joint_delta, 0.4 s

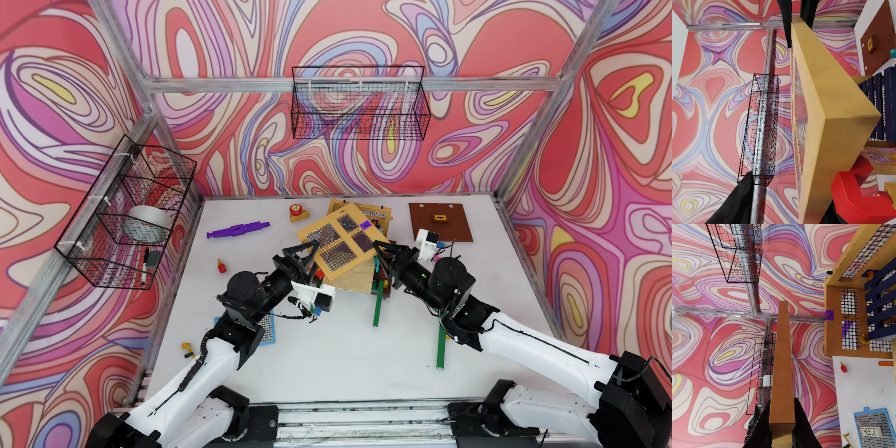R joints 42 68 38 28 0 85, 306 -36 299, 76 65 -3, 3 -8 -100, 12. L joints -26 56 27 34 19 89, 293 107 304, 72 -69 8, 7 -5 -100, 45. Camera -119 63 905, 63 -1 -77, -2 -100 -1

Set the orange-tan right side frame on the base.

R512377472396592443488 L566334452363561456501
